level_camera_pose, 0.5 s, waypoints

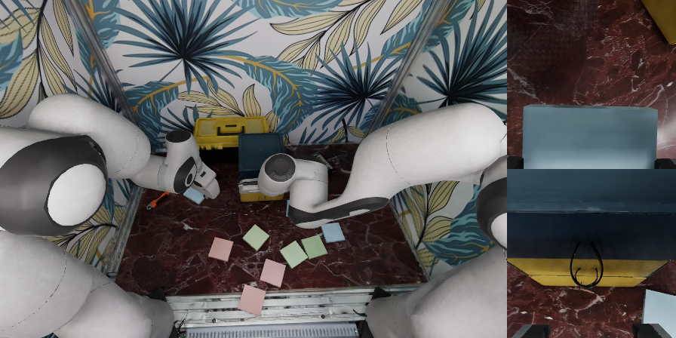R 58 670 450, -3 92 40, 100 0 9, 48. L -206 725 478, 0 100 1, 86 0 -51, 74. Camera 872, 1 78 63, 100 -1 0
R515668362497592540600500509048 L449681370500600501586500449074

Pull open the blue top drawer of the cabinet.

R514669363498591540600499508048 L448680368500600500586500449070
